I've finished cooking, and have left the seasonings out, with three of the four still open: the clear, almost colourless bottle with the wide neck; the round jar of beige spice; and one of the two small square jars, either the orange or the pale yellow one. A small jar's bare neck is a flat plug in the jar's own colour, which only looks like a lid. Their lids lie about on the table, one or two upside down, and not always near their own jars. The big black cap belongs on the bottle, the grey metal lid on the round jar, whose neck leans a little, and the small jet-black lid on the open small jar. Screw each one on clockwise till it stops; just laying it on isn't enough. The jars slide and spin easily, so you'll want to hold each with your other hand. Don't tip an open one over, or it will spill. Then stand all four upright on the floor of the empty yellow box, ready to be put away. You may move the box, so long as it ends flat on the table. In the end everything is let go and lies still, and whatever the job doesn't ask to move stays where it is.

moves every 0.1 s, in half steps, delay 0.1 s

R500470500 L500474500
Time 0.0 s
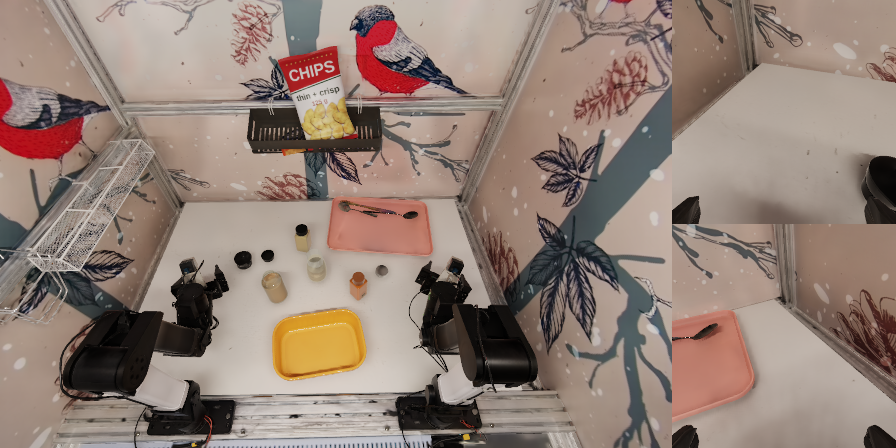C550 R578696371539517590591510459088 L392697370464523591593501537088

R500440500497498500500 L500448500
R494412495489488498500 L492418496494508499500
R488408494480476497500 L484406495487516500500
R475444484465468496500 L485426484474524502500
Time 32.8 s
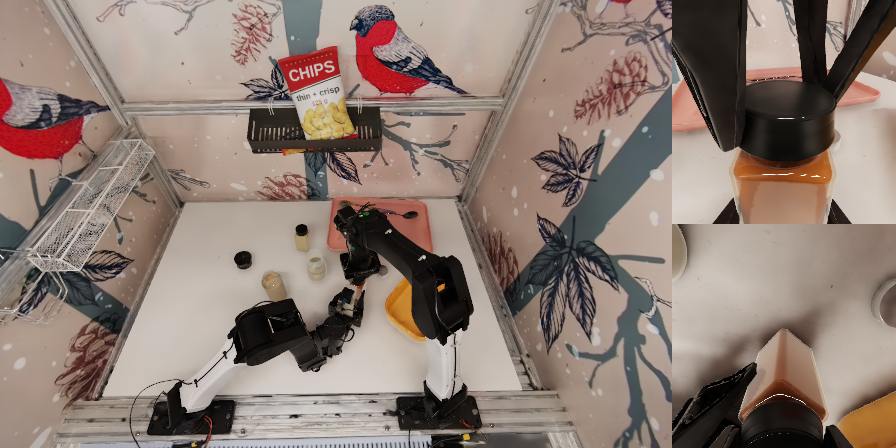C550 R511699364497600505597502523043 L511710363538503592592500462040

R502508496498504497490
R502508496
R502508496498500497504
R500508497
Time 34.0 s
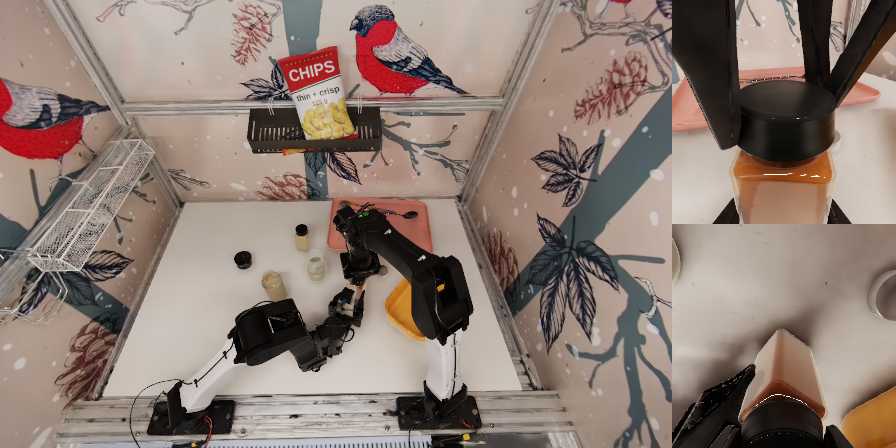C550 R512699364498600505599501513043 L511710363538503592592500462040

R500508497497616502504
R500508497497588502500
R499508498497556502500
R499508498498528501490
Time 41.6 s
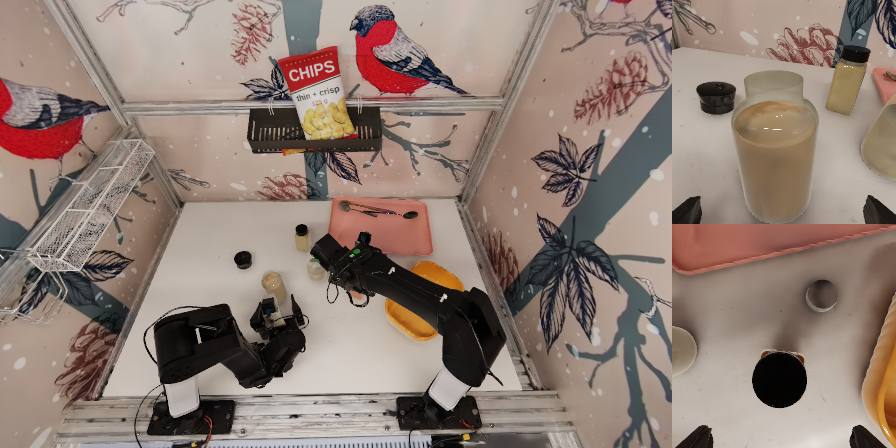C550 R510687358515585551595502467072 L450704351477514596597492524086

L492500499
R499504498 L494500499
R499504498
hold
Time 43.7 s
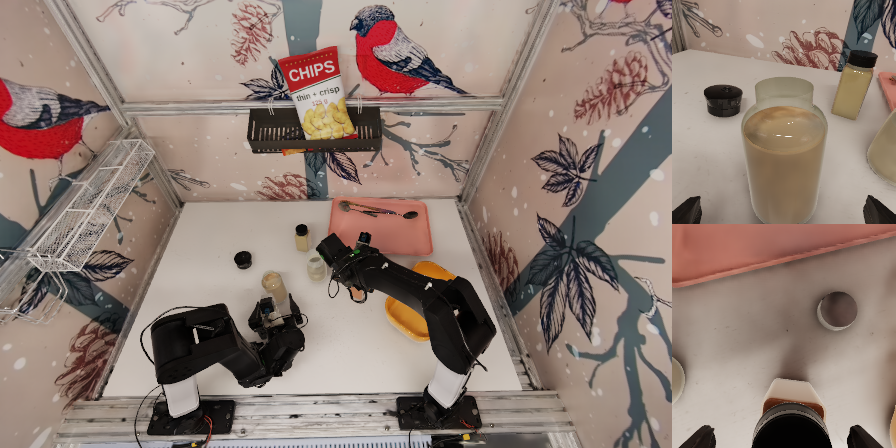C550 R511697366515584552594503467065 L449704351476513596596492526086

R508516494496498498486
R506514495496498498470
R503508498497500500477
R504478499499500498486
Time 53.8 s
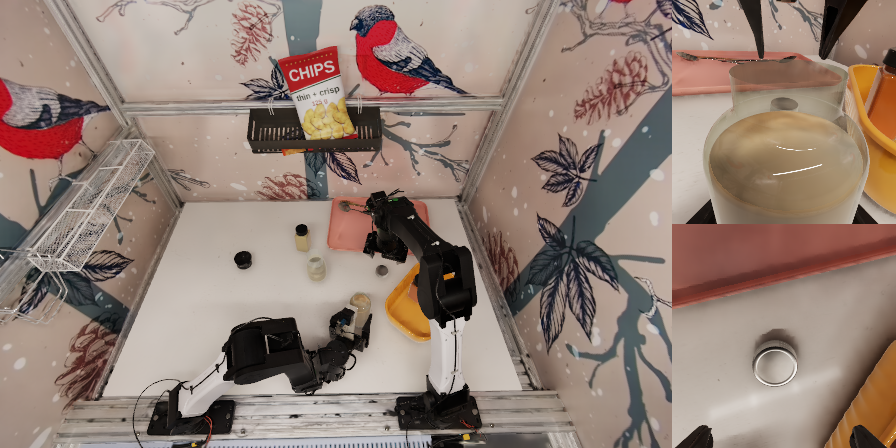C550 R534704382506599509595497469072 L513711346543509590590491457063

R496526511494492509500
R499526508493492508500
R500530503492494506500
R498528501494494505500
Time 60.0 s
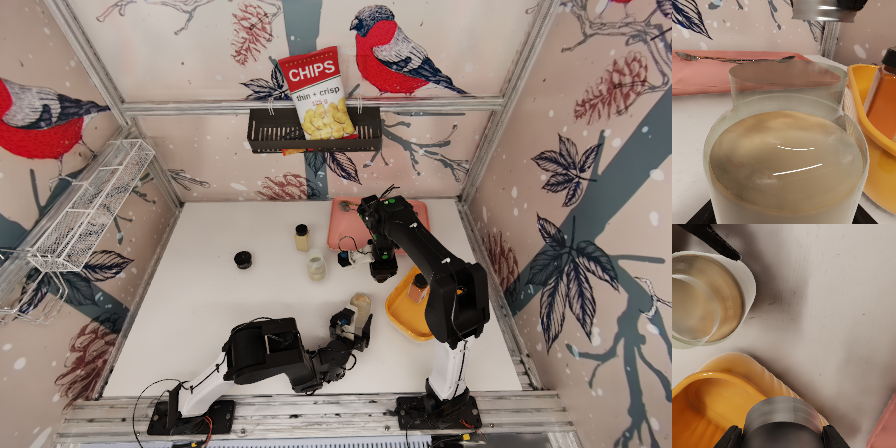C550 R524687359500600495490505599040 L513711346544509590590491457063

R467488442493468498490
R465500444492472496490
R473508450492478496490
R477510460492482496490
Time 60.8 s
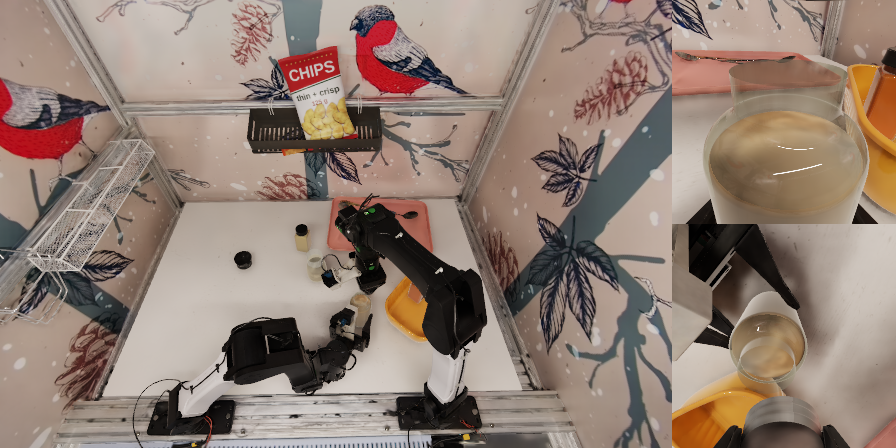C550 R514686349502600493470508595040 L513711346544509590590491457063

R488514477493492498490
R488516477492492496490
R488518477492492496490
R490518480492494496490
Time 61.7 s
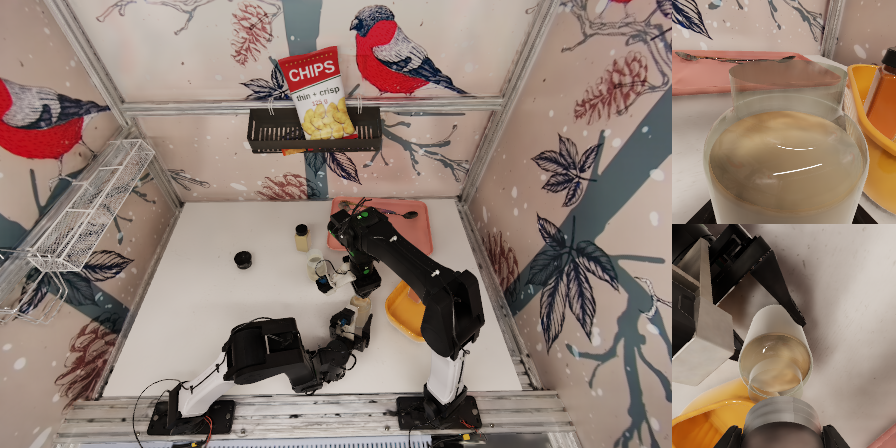C550 R511686347503600492465508593040 L513711346544509590590491457063

R499516488493500498490
R498510491
R499504496
hold
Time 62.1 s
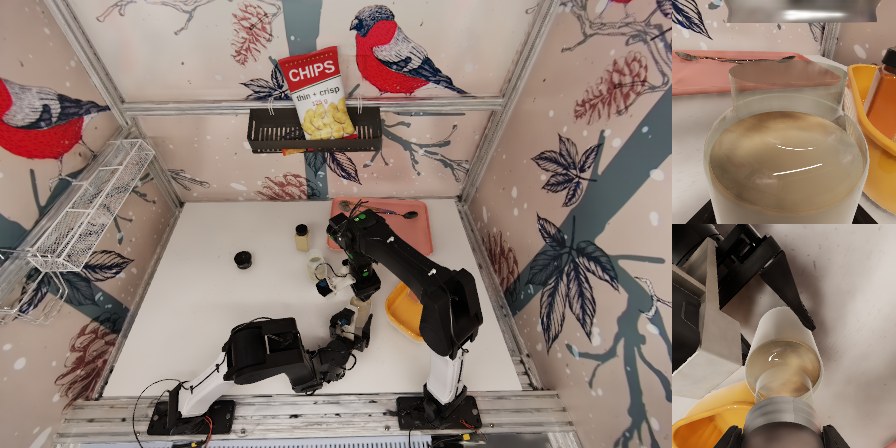C550 R511688346505599490465511593040 L513711346544509590590491457063

hold
hold
R500512500
R498526501499498498490
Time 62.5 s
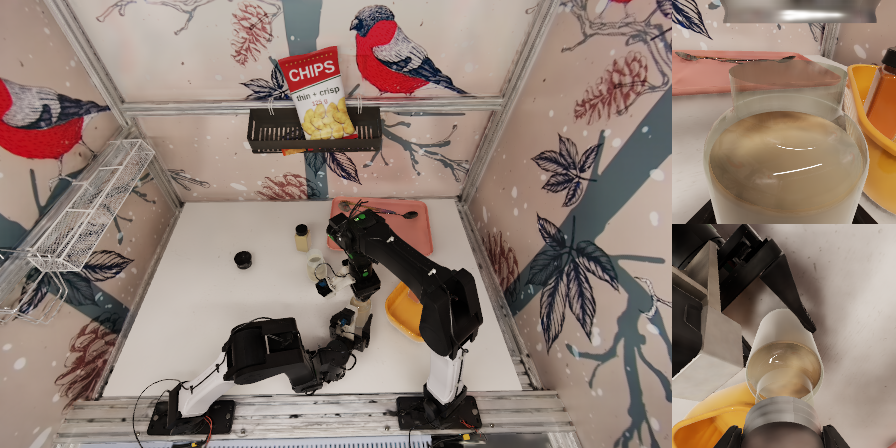C550 R511689345504599489465512593040 L513711346544509590590491457063

R498534501
R496536508
R498536507504500502504
R506536501
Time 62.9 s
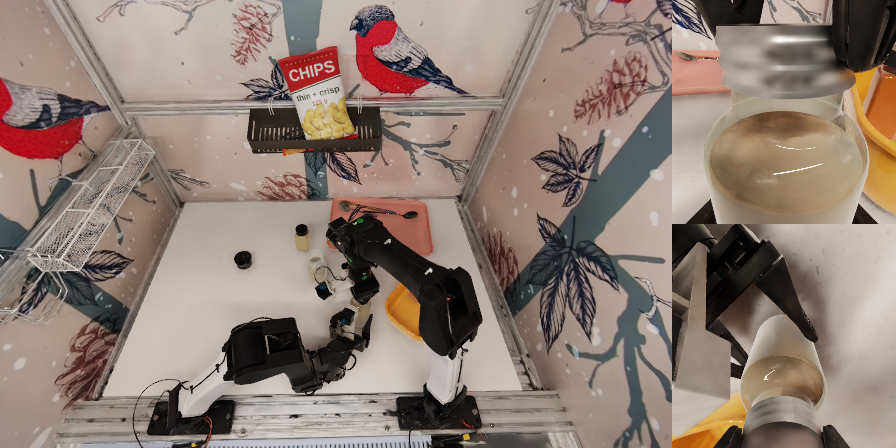C550 R511693345504599488465512593040 L513711346544509589590491457063

R506532501
R506538501500500497490
R507538502
R507538502496500495504
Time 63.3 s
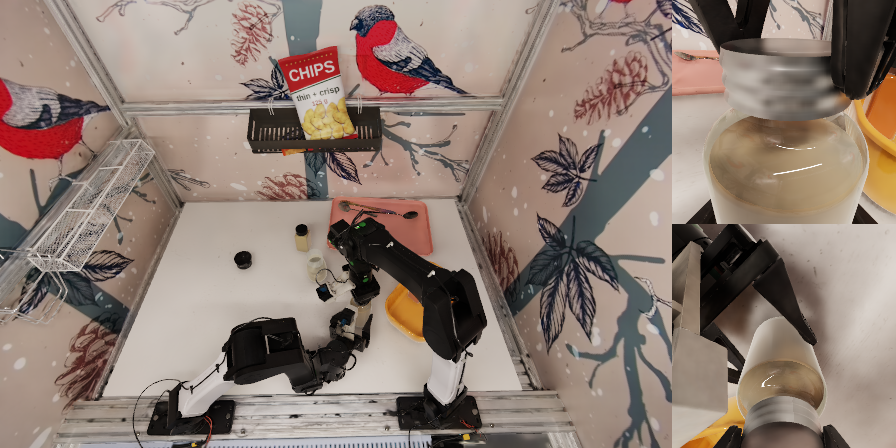C550 R511694345502600491464509593040 L513711346544509589590491457063

R507538502495500494500
R506538501498542491500
R506538501500582487490
R506538501501620484490
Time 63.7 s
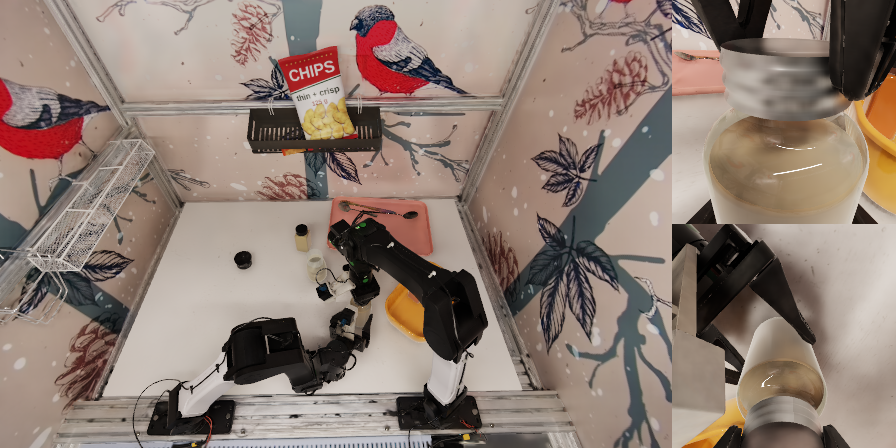C550 R511694345502600492476508597040 L513711346544509589590491457063

R506538501502638483504
R506538501502648483500
R506538501501654482500
R506536501501656482500
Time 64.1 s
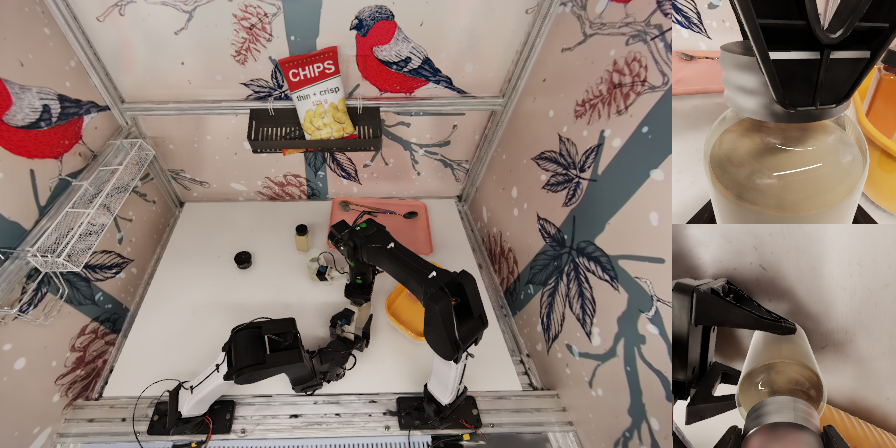C550 R511694346501600494541505591040 L513711346544509589590491457063

R506532501501654482500
R506526501504654482500
R504526499504654482500
R503516498502614486500
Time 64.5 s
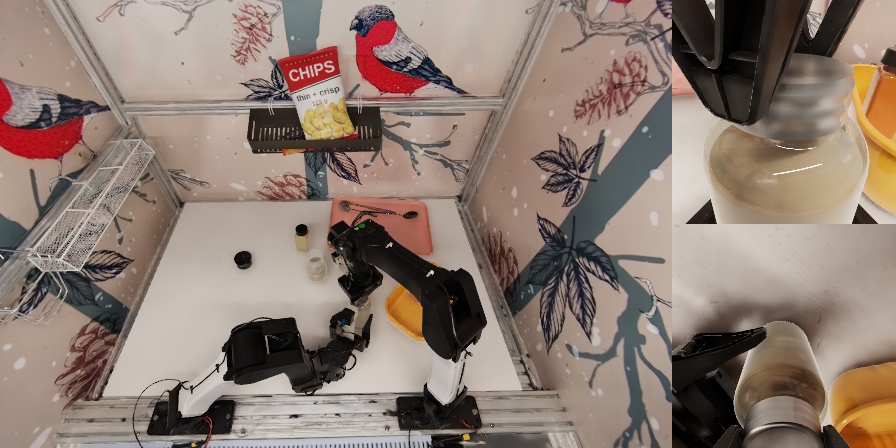C550 R512695346503600495587500549040 L513711346544509589590491457063

R500506497500572490500
R500506497498538491500
R500506497498520494500
R500506497496512495490
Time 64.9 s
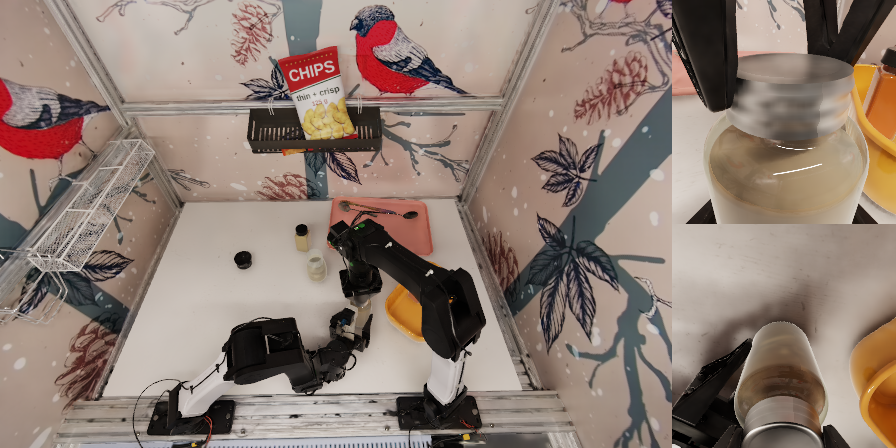C550 R512695346504600495599497514040 L513711346544509589590491457063

R500506497498506497490
R500506497498504497504
R500506497
R500506497
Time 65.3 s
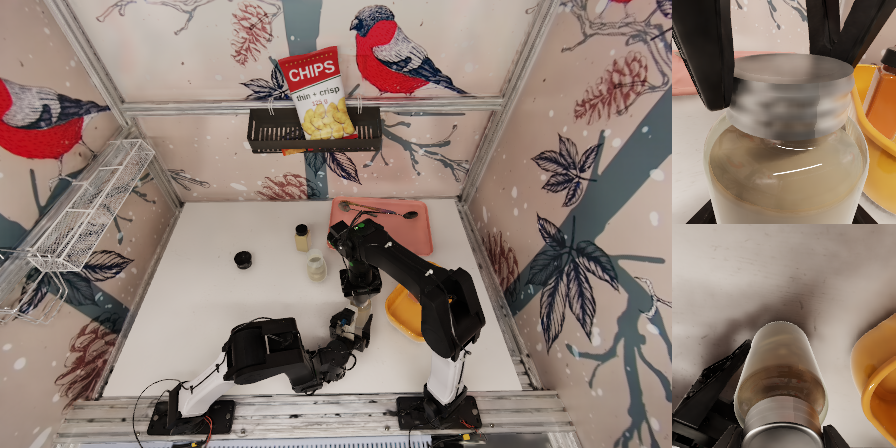C550 R512695346504600495599496511040 L513711346544509589590491457063

R500506497498502497490
R500506497
R500506497499500498504
R500506497
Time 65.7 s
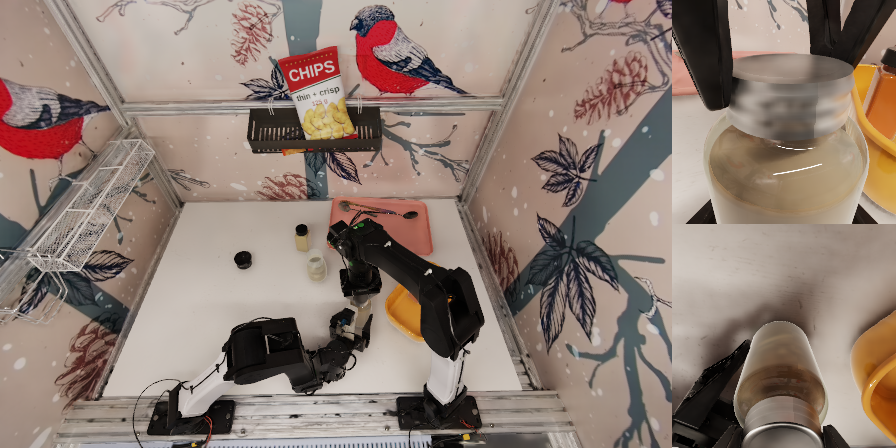C550 R512695346505600494599496510040 L513711346544509589590491457063

R500506497
R500506497499498498490
R500506497501534494490
R500506497502570493504
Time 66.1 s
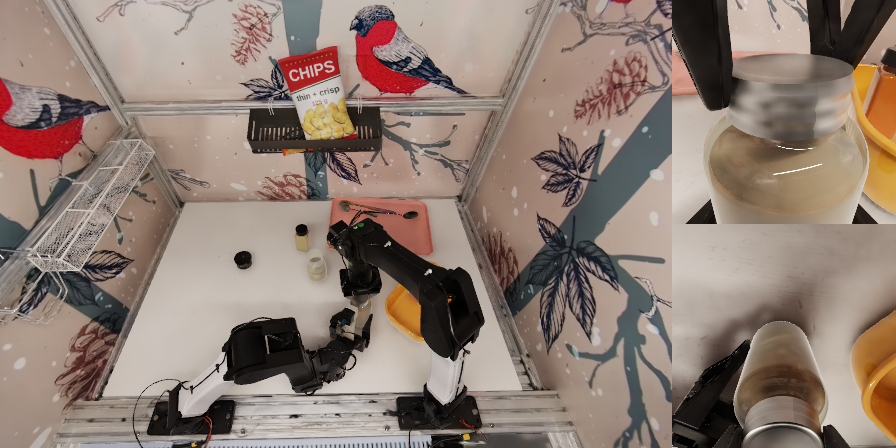C550 R512695346505600495600496508040 L513711346544509589590491457063

R500506497504602489500
R500506497506618488500
R500506497504592492500
R500506497502562493500
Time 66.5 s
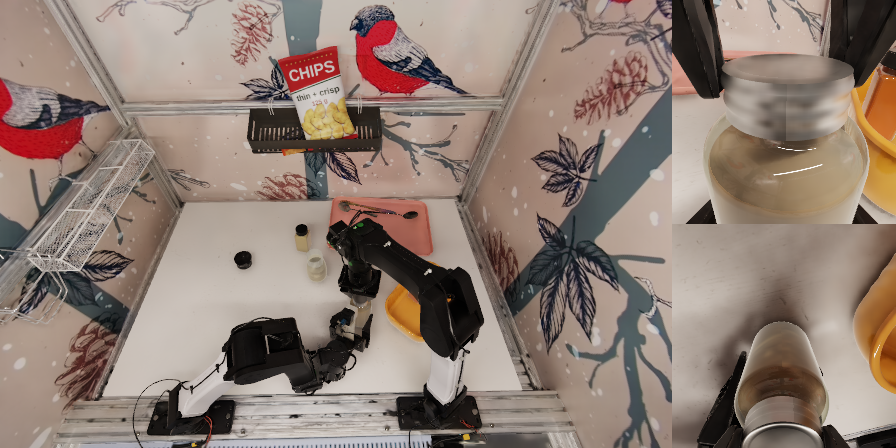C550 R513695346506600495595493470040 L513711346544509589590490457063

R500506497502536496500
R500506497500522497490
R500506497500516497490
R500506497499512498504
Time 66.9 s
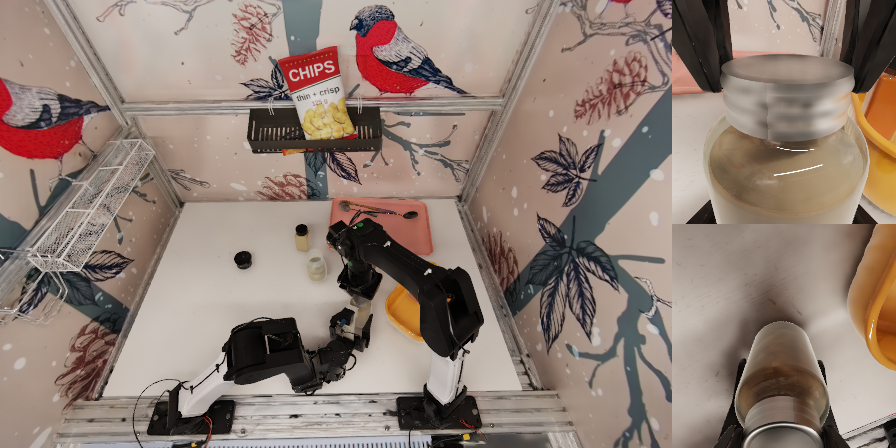C550 R513695345507600495588492454040 L513711345544509589590490457063

R500506497499508498500
R500506497499506498500
R500506497
R500506497499504498490
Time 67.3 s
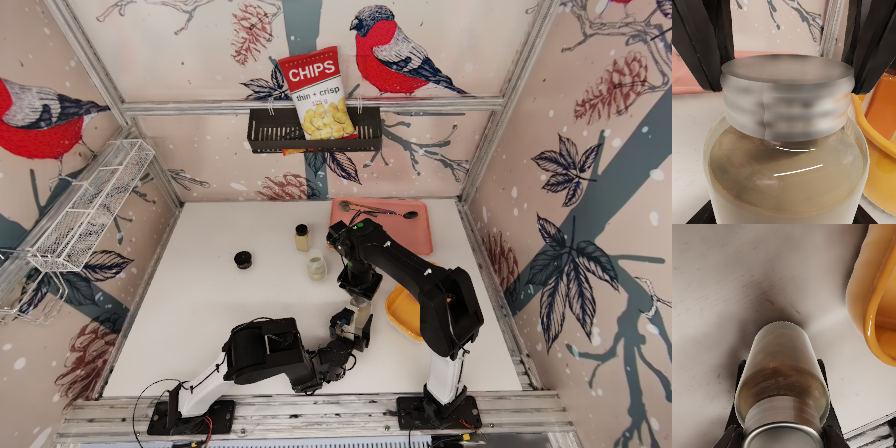C550 R513695345507600495587491452040 L513711345544509589590490457063

R500506497
R500506497500502500504
R500506497
R500506497502538496500
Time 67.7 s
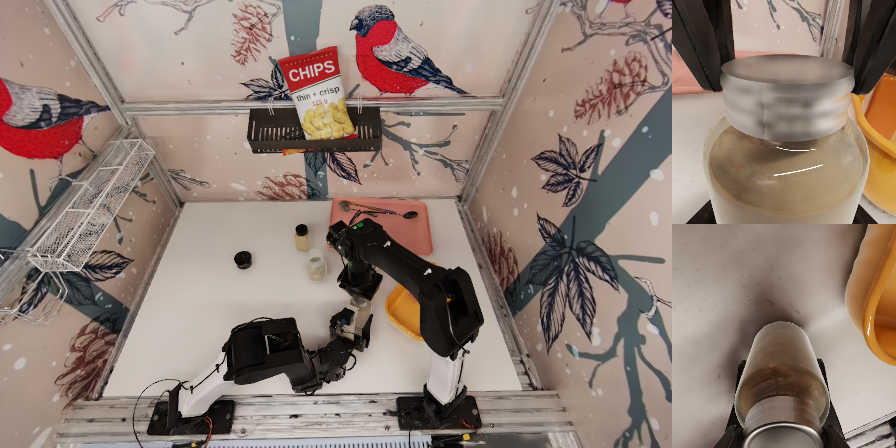C550 R513695345507600495587491451040 L513711345544509589590490457063

R499506498504572492500
R499506498506606491490
R497506500508632491490
R492506503508616497490 L492500503
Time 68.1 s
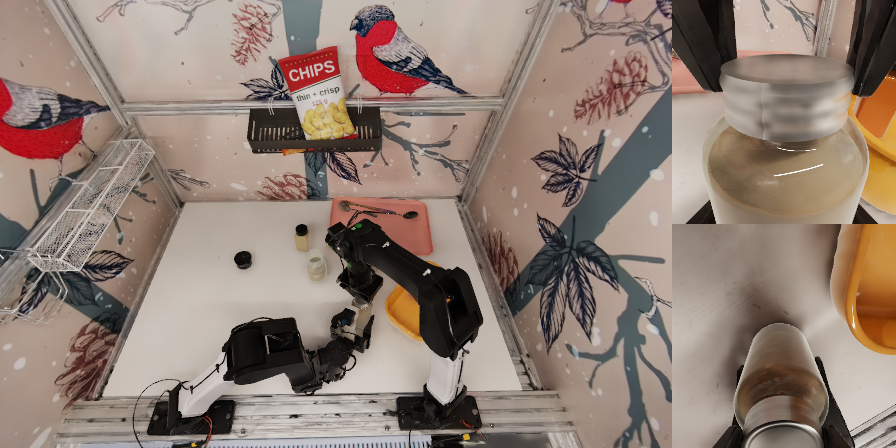C550 R514695344512599494573487433041 L515711344549509587587489452063

R489506508508594501490 L486500508500490503490
R485508514509572506490 L481502512501486504490
R486508518508560507490 L480502513501486504490
R486508518508554507490 L480502513501484504490
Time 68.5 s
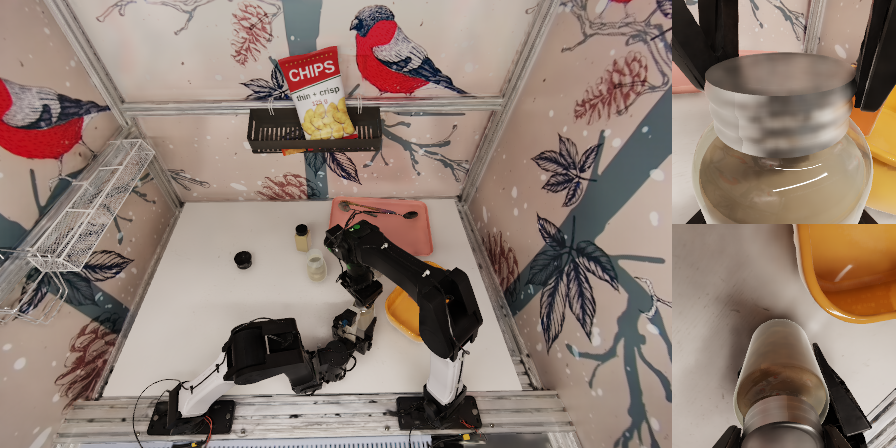C550 R514694342514599493560486421041 L516710344551509586586488450063

R486508521509550508490 L480502513501484504490
R486510521509548508490 L478502511501484504490
R486510521509544508490 L478502514501484504490
R486510521509542508490 L478502511501484504490
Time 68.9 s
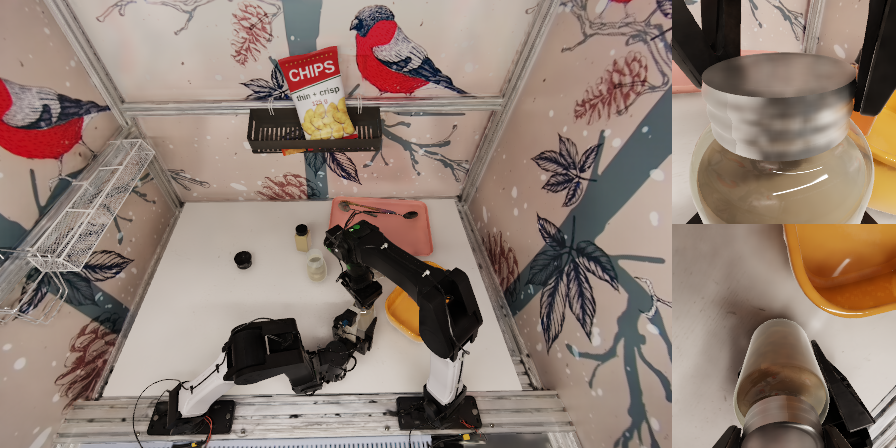C550 R514694342514599492556485418041 L516710343551509586586488450062

R487510522507540510490 L478502511501486504490
R487510522507538510490 L480502510502488503490
R487510522507538510490 L480502510502488503490
R487510522507538510490 L481502512502488503490
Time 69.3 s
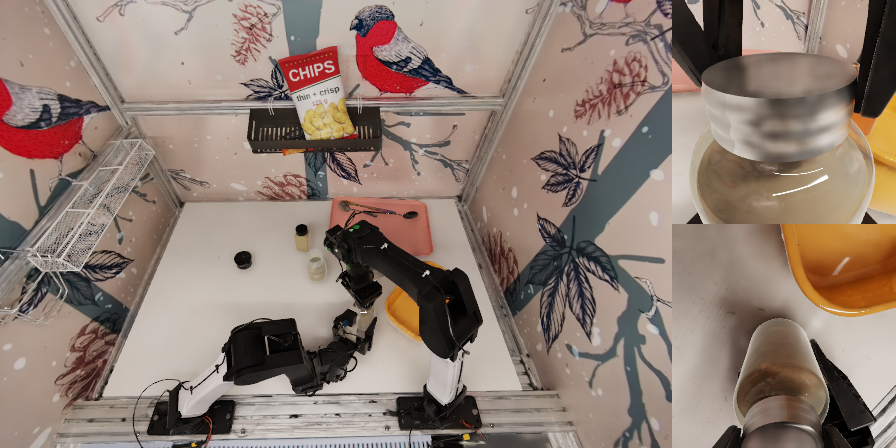C550 R514694342514599492556485418041 L516710343550509586586488451062

R492502513506522511514 L481502512502488503490
R500494503504506512500 L483502510502490503490
R505484504504502509507 L490500507
R512466503504494505500 L514500495497512492490
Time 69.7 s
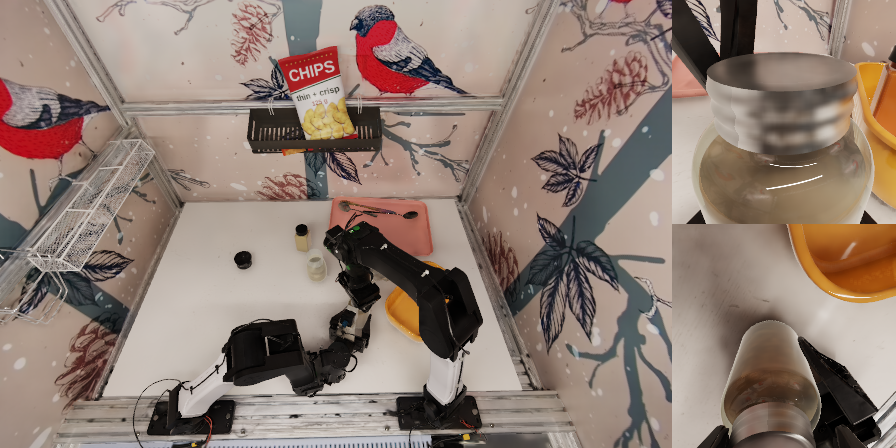C550 R511696342508599492551489415054 L511711346538509592593496463062

R518448501504494502500 L523500490494518489514
R520432503 L524500492494520489513
R521434502503494500500 L527498490495520486523
R519446506506494501500 L539482486497524480513
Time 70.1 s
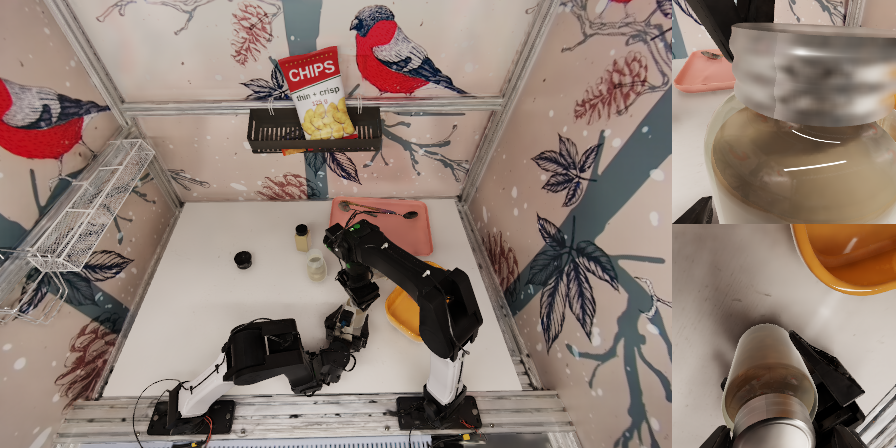C550 R511693342508599491551488415052 L508713347534512593594500465076

R520464503504494499500 L541466472499524478508
R516470508506494501500 L538454461500524480500
R512470513510494503500 L528448454498524484500
R510470517511494504500 L526434451498524484500
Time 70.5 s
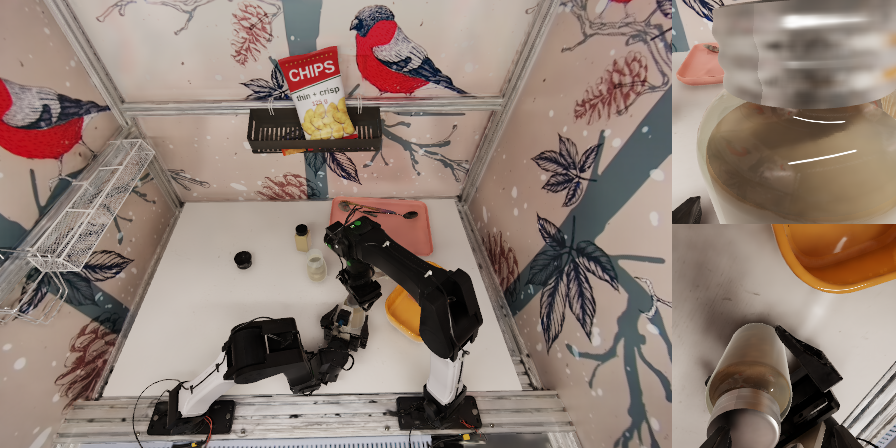C550 R513691340510599488551485415052 L506715346535514593594499465086

R508474517511494504500 L523434450495522484500
R507478512510496503500 L521440452491520484500
R506482508508496501500 L512456453488518487500
R504488505506498501500 L505466454486516488500
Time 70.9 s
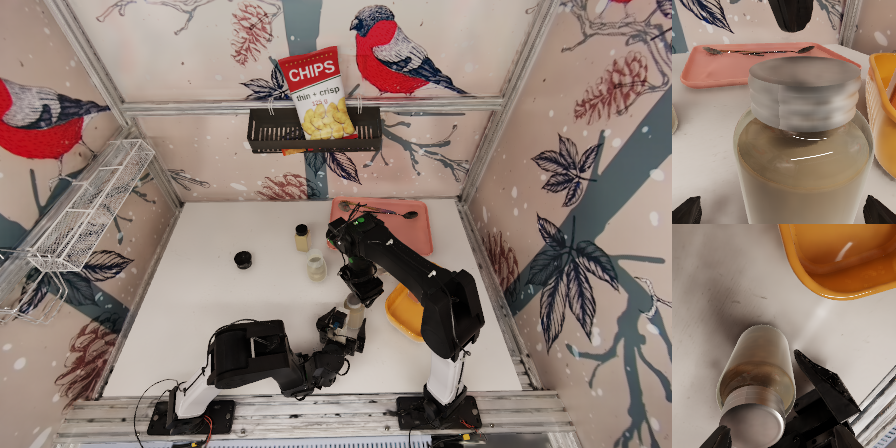C550 R513688342508599492553488416052 L504709342537516591593496463086

R502494503 L501472454484514489500
L498474457483512490500
L496474461482510489500
L491474464479510488500
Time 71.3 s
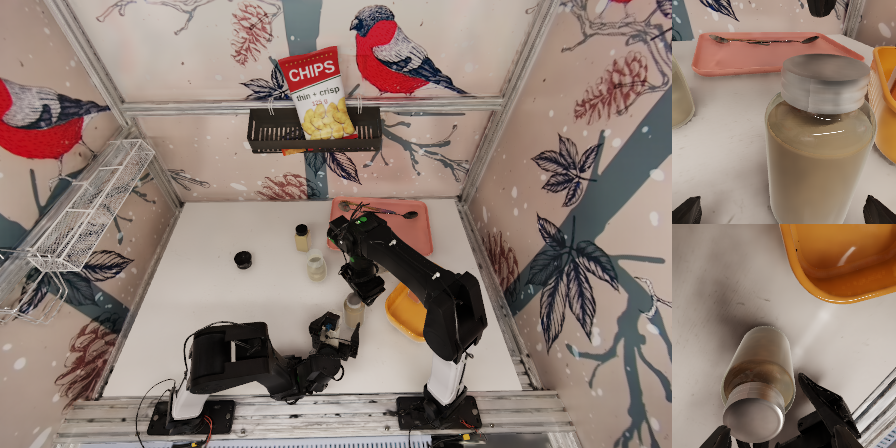C550 R514687342509599493553490416052 L499708338536523591593493465086

L487480472477508490500
L482484476476508491500
L484488485476508491500
L483492490474508492500
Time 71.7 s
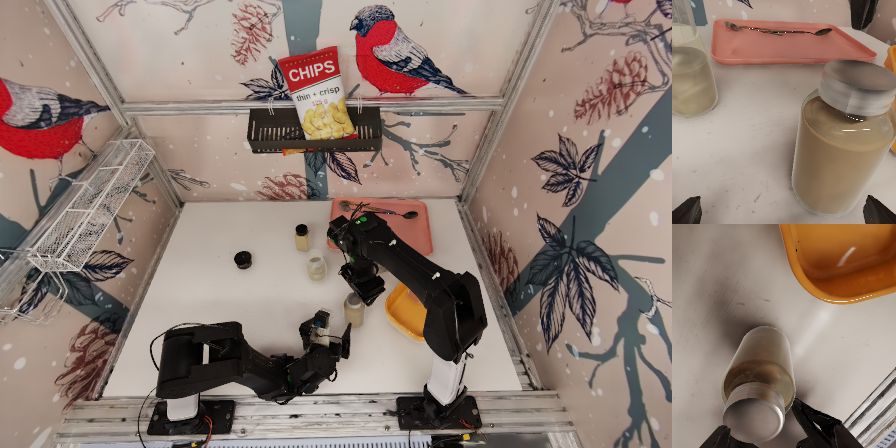C550 R514687342509599493553490416052 L492706336533530590595490469086

L484494499474506492500
L485496504474506492500
R492478496510494500500 L485498506472506493500
R487454492520486500500 L485500506471508492500
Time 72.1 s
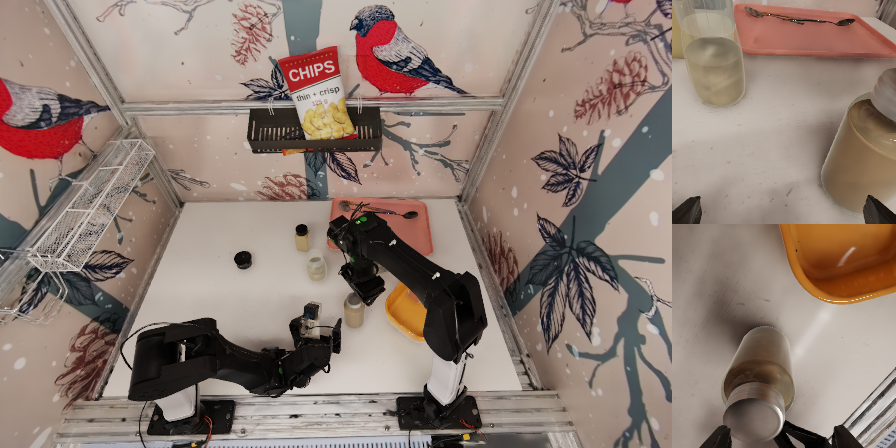C550 R514687342509599494553490416052 L485706340527538589596487476086

R482442489530476497500 L483498510468506491500
R478440484535470494500 L482496513468506491500
R486462485531466484500 L479496518466504491500
R490482490528464477500 L477494522463502490500
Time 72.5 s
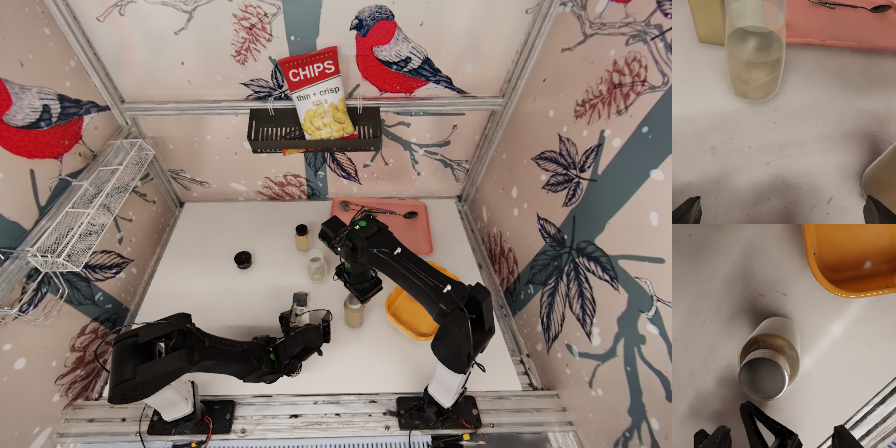C550 R510678340509599511564503423052 L476707345520549585598486485086

R496502495526464471505 L474488529460500487500
R499510496524464469500 L474482532459498486500
R503514498519474476500 L492484519466504485500
R501514502520476477506 L490486517465504486500
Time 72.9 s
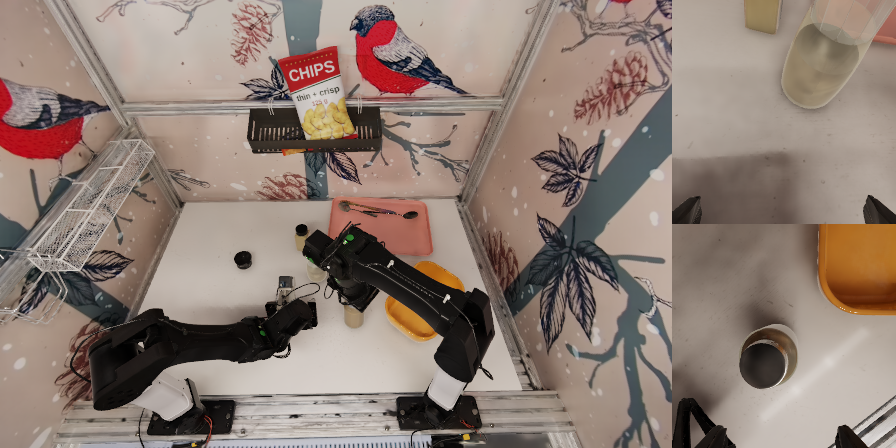C550 R509679338519596523577500436056 L464707353510562578599485499086

R500512503523474480506 L486486521463504488500
R498512501521474482500 L486480525466502485500
R502520506523474480509 L482474529465500484500
R506526515522474479509 L480476527464500485500
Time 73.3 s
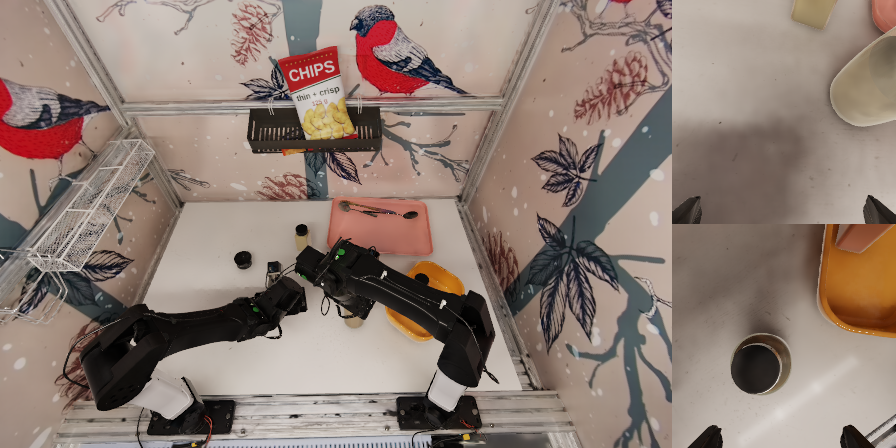C550 R510680337525591533583497445066 L456708358503573568599487510086

R509530516522474479505 L482478526465500484500
R502520516516482485500 L479482528464500485500
R495508514514488495500 L475494524460502487500
R491502512510492500500 L477494522463502488500
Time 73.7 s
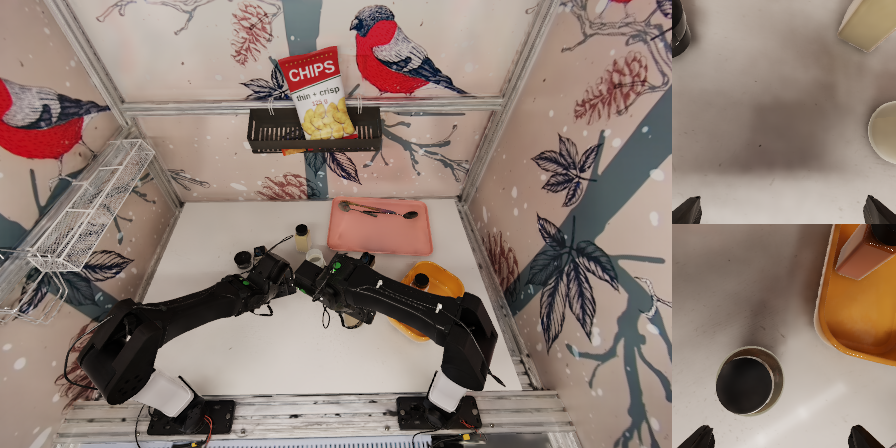C550 R511684338530587540587492452070 L445706366498583556596487523086

R495502506507494500500 L474490525463502488500
R495504504506494498500 L473488528462502486500
R497506502503496498500 L476486528465502484500
R497506502 L473488528465500484500
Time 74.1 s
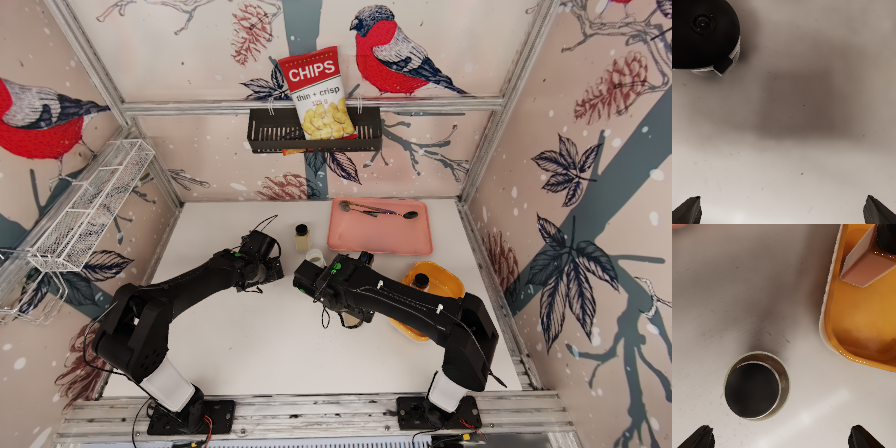C550 R511684339529586542588493453070 L434706373493591541593492535086

L472490526464500485500
L476490528465500484500
L474490532465498484500
L474492529466496481500
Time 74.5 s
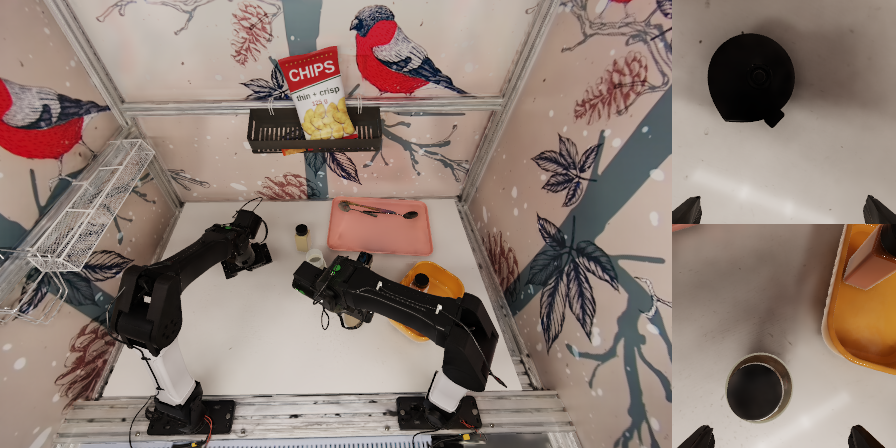C550 R511684339529585543589494454070 L425706379490596527590497543086

L478494531467496482500
L495494514474500482500
L504496509478502481500
L513494508481504482500
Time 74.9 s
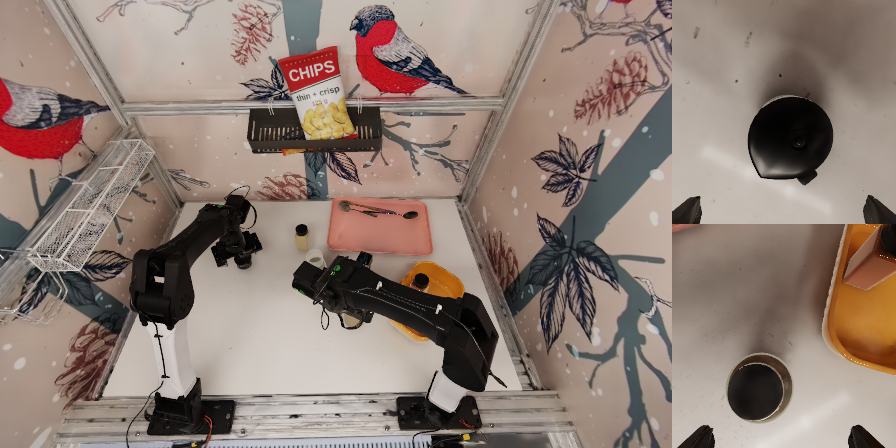C550 R511684339529585543589494454070 L416708385489599511586503550086

L513494518486502481500
L512496519488502481500
L514494512488502481500
L517492510491502482500
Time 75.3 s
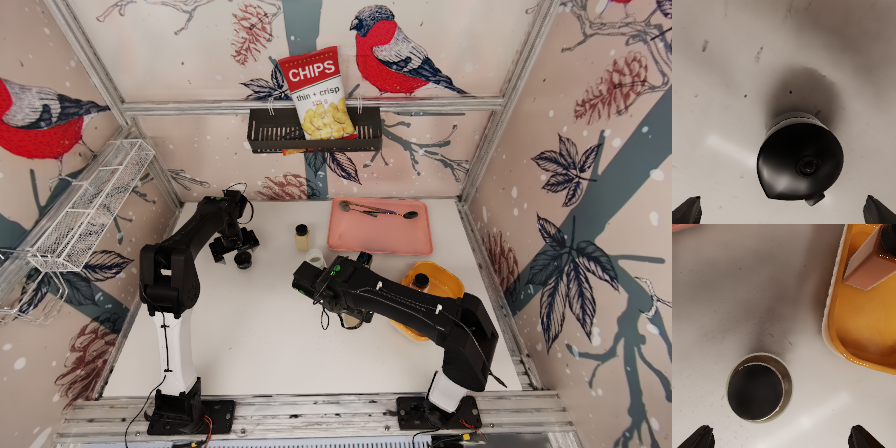C550 R511684339529585543589494454070 L413709389490599505585506553086

L520492510491504482500
L522492509494504482500
L521492512494502482500
L523492510494502482500
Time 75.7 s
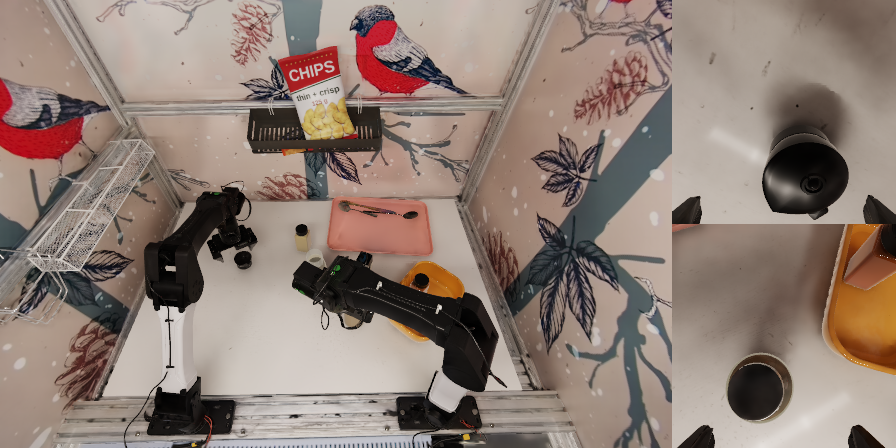C550 R511684339529585543589494454070 L411709391490600501584508554086

L526492508496504481500
L528492501497504482500
L530490497498504481500
L533488500501506482500
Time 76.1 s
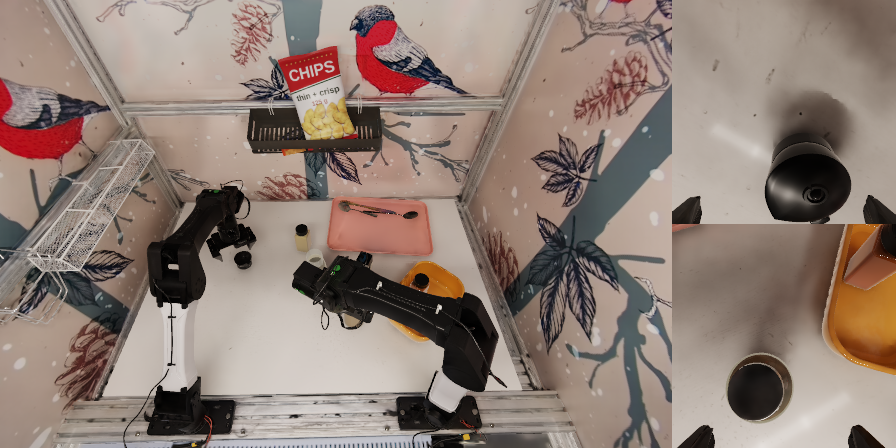C550 R511684339529585543589494454070 L410710391490600499584509554086

L532490503501506482500
L532490503501506482500
L528488504502504483500
L522492503503504488500
